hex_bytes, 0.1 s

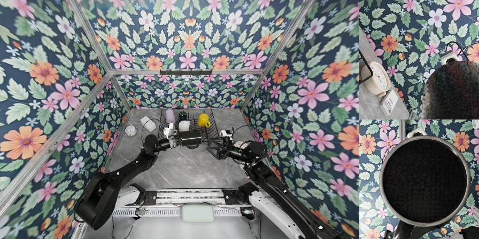R 157 509 250, -93 0 36, 0 100 -1, 95. L 24 548 310, 95 -5 30, 10 -88 -47, 8. Camera 801, 0 77 63, 100 0 0

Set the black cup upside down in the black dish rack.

7F7803877813813800000800800800800800800FFF
